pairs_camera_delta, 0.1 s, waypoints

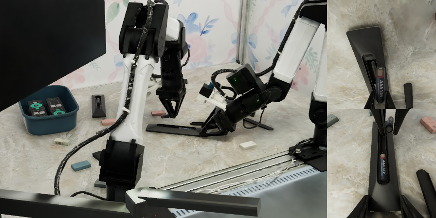R 122 61 1416, -78 50 38, 20 -38 90, 43. L 30 11 1424, 6 91 41, 33 -41 85, 9. Camera 639, 1 -92 -40

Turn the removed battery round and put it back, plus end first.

R: position x=+0 y=+0 z=+0 rotation rx=+0.5 ry=+0.2 rz=+0.2 grip=-11 | L: position x=+9 y=+6 z=-6 rotation rx=+1.9 ry=-9.0 rz=-1.0 grip=-9
